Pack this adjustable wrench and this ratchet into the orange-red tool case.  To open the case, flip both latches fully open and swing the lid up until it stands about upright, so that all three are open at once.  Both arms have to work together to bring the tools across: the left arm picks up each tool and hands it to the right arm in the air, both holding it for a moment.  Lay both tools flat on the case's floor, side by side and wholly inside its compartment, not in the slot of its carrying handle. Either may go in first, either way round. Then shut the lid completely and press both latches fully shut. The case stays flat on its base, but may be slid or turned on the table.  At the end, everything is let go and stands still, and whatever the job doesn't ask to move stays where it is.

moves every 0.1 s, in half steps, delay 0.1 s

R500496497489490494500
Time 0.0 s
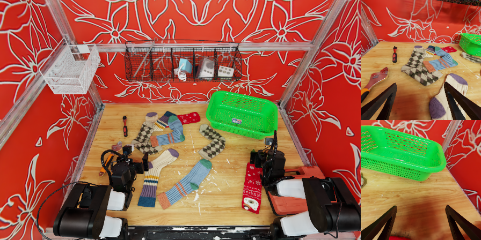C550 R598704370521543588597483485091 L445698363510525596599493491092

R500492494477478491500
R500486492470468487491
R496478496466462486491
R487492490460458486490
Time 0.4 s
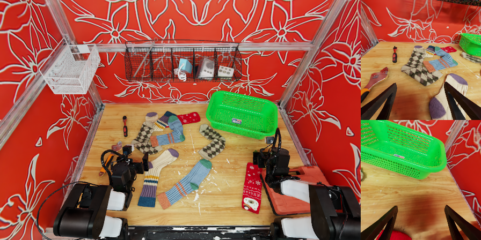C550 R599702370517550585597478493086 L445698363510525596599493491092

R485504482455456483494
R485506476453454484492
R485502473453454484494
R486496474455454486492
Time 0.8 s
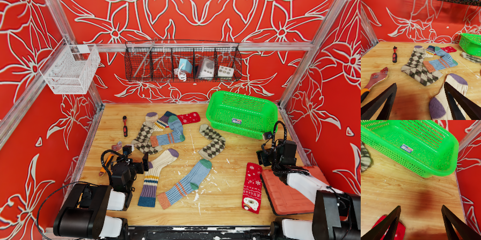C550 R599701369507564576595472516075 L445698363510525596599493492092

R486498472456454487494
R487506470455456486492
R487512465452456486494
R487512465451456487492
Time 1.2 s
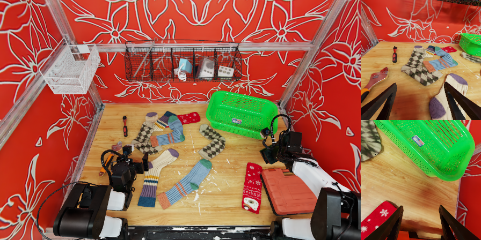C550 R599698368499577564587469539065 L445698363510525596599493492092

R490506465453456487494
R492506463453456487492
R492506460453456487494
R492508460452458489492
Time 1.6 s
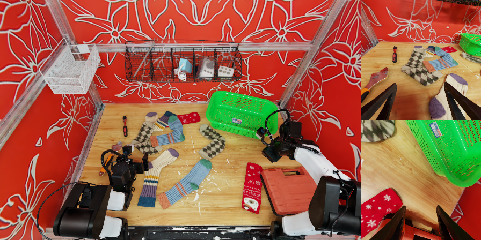C550 R599698367495588547574472561056 L445698363510525596599493492092

R494506460452458489494
R496506459452458486492
R499506456452458486494
R496506453451458484492
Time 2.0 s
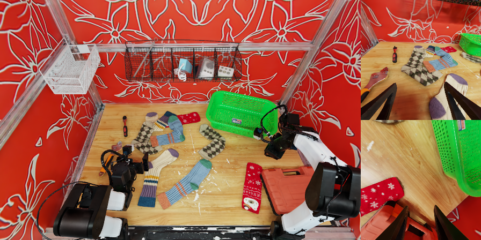C550 R600698366494596529560480578046 L445698363510525596599493492092

R493506453451458484495
R495506452451458484492
R497506452449458483494
R500504452449458483492
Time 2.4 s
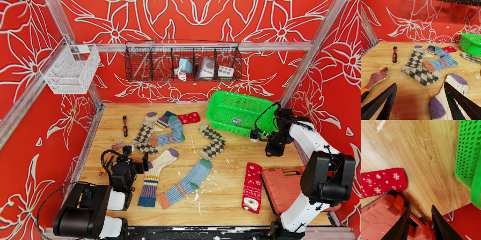C550 R600699364499599510543492590037 L445698363510525596599493492092

R500502452448458484495
R500500449448458484492
R502498448446458483494
R502498448446458483492
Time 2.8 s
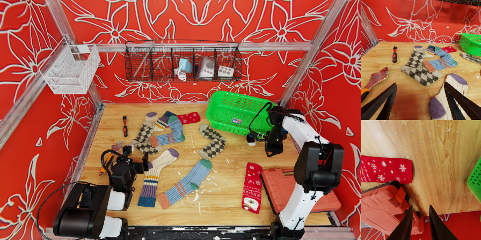C550 R600700363507599492525506597027 L445698363510525596599493492092

R503496446446458483495
R504492451456470487500
R503488455466480491500
R503486460475490497500
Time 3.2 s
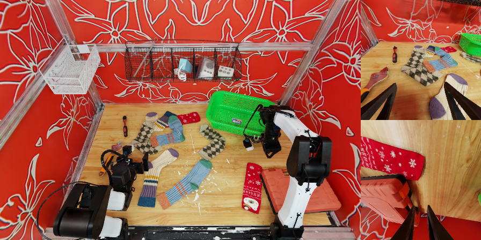C550 R600701361516596478510520597022 L445698363510525596599493492092

R502486465479492499500
R499490467480494500500
R499490470482494499500
R497492472483496500500
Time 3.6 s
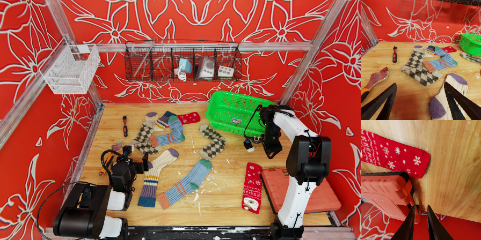C550 R600701360518595475508524597022 L445698363510525596599493492092

R497494477486498500500
R499496482490498501500
R500496489
R500498494
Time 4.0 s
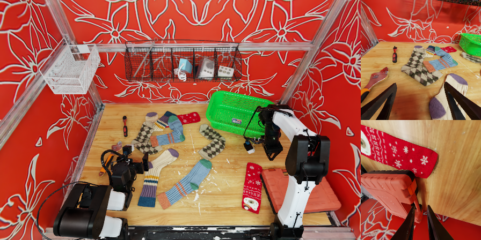C550 R600700357519594470507529595022 L445698363510525596599493492092

hold
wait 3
R500510494496502499500
R503520489492502500500
R503526486487502499500
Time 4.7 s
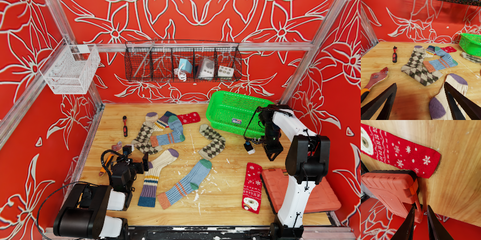C550 R600700356518593469506531595022 L445698363510525596599493492092

R503524486490502499500
R503524483489504497500
R504522482490504499500
R506524483489504497500
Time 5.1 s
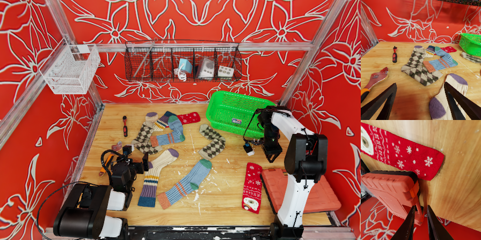C550 R600702355519592465506534594022 L445698363510525596599493492092

R507526482487504499500
R506526483489504497500
R506520483490504499500
R506514486493504499500
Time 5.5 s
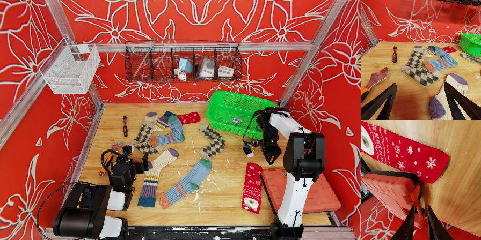C550 R600705354519590461506539592022 L445698363510525596599493492092

R507510490494504497500
R504510490496504499500
R504510490496504499500
R504508490496504499500
R503508494
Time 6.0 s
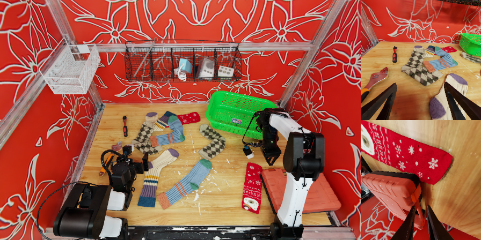C550 R600706353519590460506540591022 L445698363510525596599493492092

R503506497
R503502497
hold
hold
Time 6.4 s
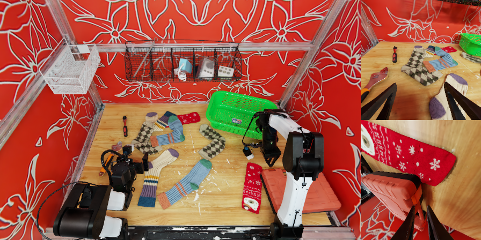C550 R600706352519589458507541591022 L445698363510525596599493492092

hold
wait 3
R501500496
R504502490501502499500
R506502486501504499500
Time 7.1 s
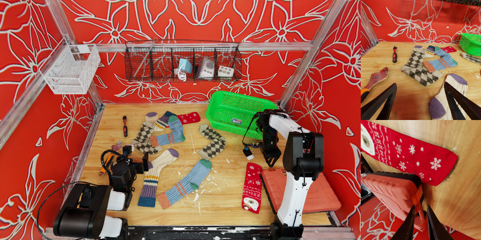C550 R601707351519588457508542590022 L445698363510525596599493492092

R504498496506504500500
R501492504508502500500
R501490507508502500500
R499490507508500500500
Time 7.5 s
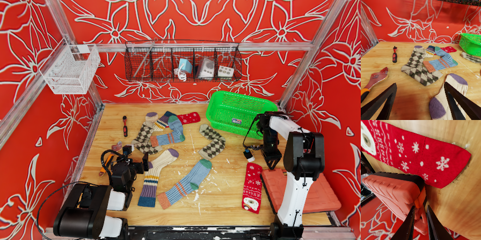C550 R601708349518587455509544589022 L445698363510525596599493492092

R499488507508500500500
R499488507508500500500
R499488507507500501500
R500492506
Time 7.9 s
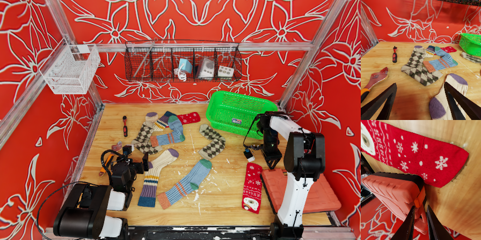C550 R601708350518588456509543590022 L445698363510525596599493492092

R500496503
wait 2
R499504501
R500508503
R500512500
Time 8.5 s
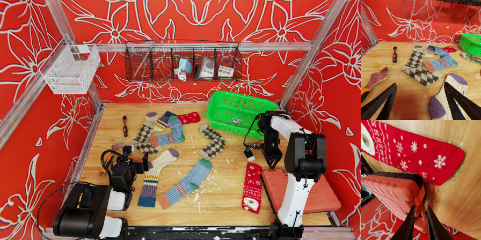C550 R601707350518589458509541591022 L445698363510525596599493492092

R500516500
R500518497
R500518500
R500520497
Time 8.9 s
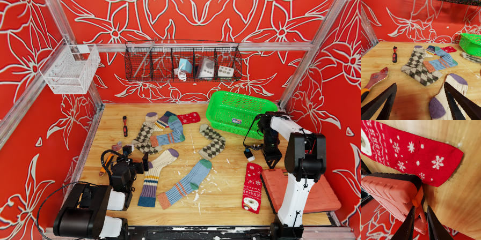C550 R601708350518589459509540591022 L445698363510525596599493492092

R500520497
R500518497
R500514497
R500514497
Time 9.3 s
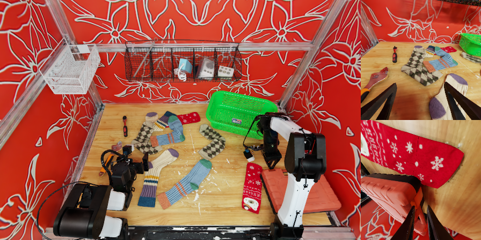C550 R601709350518589459509540591022 L445698363510525596599493492092

R500514497
R500514497
R500514497
R500514497
R500514497
R500512503
R499512507
R499512513
R499514518
R498516524
R498516527
R497510531
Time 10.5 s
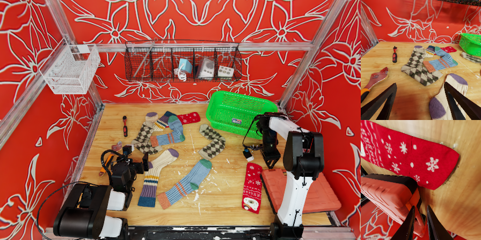C550 R602711352519589458509541591022 L445698363510525596599493492092

R496508530
R497490514
R497472497
R497462486
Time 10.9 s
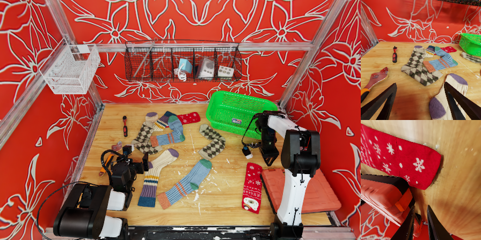C550 R602712356519590460510539591022 L445698363510525596599493492092

R496456476
R497458475
R497464472
R499472467
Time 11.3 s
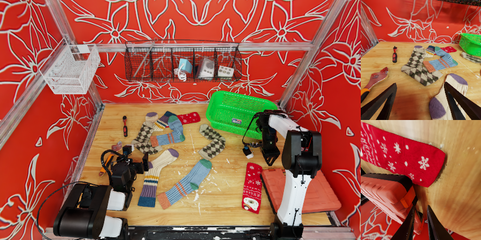C550 R602710355519590460510539591022 L445698363510525596599493492092

R499480470
R499482479
R499482487
R500482492
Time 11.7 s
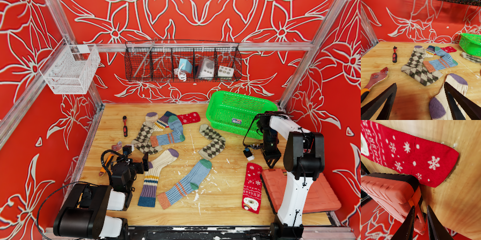C550 R602709352518589458509541591022 L445698363510525596599493492092

R500482492
R500482492
R500484492
R500488492
R499494493
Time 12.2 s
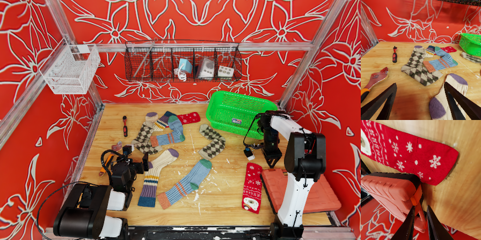C550 R602707351519589459509540591022 L445698363510525596599493492092

R500498497
hold
hold
hold
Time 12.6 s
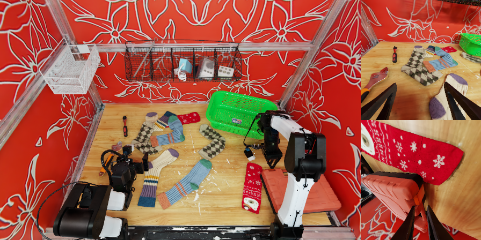C550 R601707350518589458509541591022 L445698363510525596599493492092

R500506503
R500510503
R500514503
R500520503
R500522503
R500526506
R500526508
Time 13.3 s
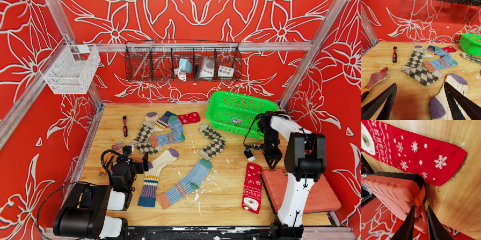C550 R601707350518588457509542590022 L445698363510525596599493492092

R500528508
R500526506
R500524506
R500522506
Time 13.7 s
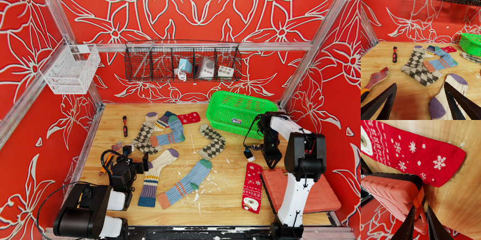C550 R601708350518589458509541591022 L445698363510525596599493492092

R500522506
R500520506
R500520506
R500518506
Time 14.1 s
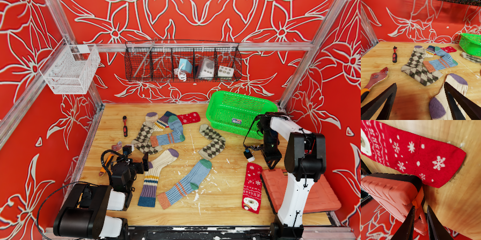C550 R601709350518589458509541591022 L445698363510525596599493492092

R500516503
R500512500
R500512500
R499504501
R496494501499498499500
R497490497
R497484494
R499484493
R499486493
R497486494
R497486494
R497486494
R497486494
R499486493
R497486494
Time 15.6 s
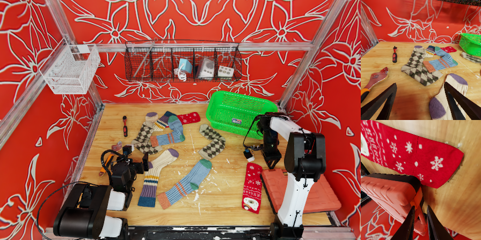C550 R601709350519589458509540591022 L445698363510525596599493492092

R499486496
R497490500
R499490501
R499490501
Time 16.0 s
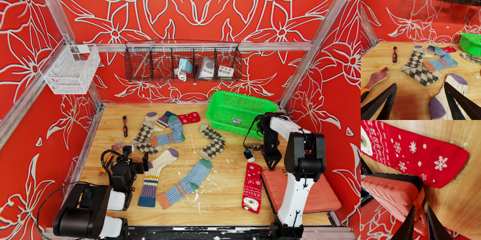C550 R601709349518588457509542590022 L445698363510525596599493492092

R499492501
R499494504
R500500506
R500502506
